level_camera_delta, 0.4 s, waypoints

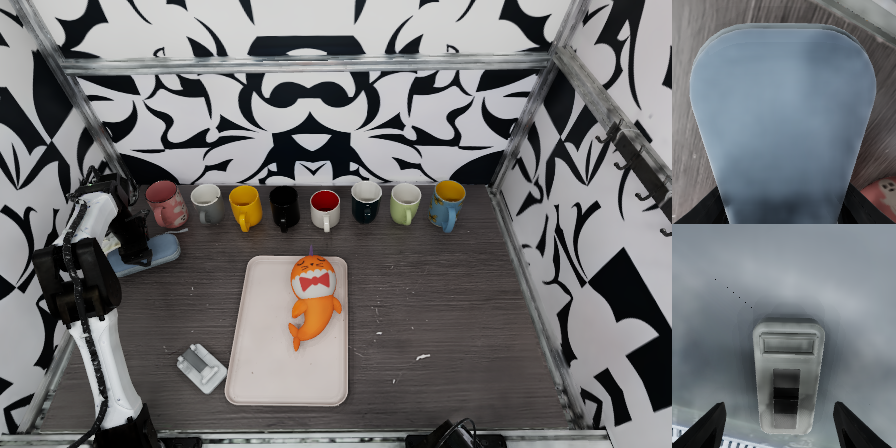R -49 841 -93, 4 100 -3, -94 3 -35, 78. L -508 853 581, -3 100 8, -39 -9 92, 71. Camera 897, 0 78 62, 100 0 0

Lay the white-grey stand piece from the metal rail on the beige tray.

R493526504503504504499 L499467502501501501460
